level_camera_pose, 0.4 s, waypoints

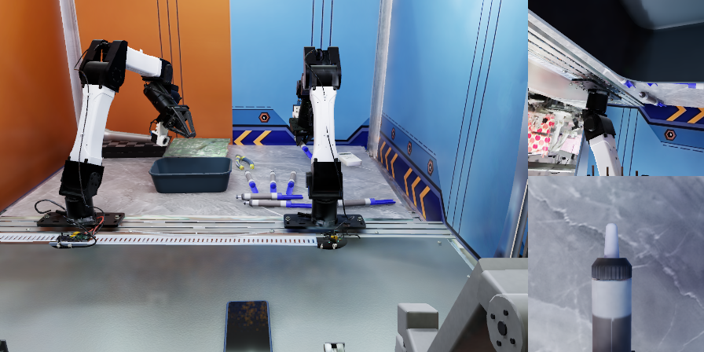R 134 407 1483, -10 89 45, 98 0 22, 18. L -224 317 1252, 64 63 -44, 44 16 88, 24. Camera 491, 0 34 94, 100 0 0
R533602621490589545598500522018 L444579563564563456544516588024

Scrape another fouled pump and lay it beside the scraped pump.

R545605628498592538600500505000 L453581566570563467542502591000
